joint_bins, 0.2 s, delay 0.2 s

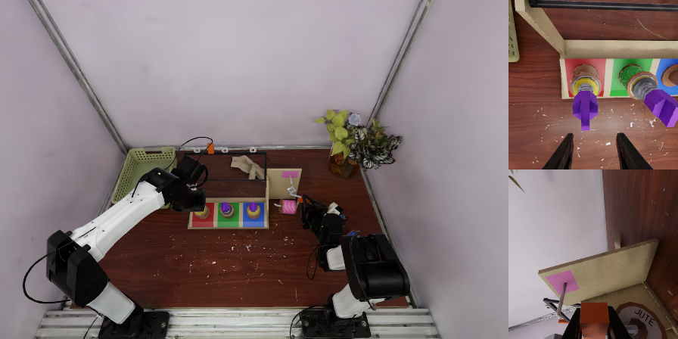R joints 4 91 14 68 -13 101, 371 -247 129, 95 27 -17, -21 15 -97, 20. L joints -31 94 85 -63 -7 -30, 323 134 184, 33 -6 -94, -1 -100 6, 40. Camera -112 -68 900, 63 0 -77, -1 -100 -1

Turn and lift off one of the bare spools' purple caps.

128 127 128 127 128 128 0 127 129 126 130 128 129 111
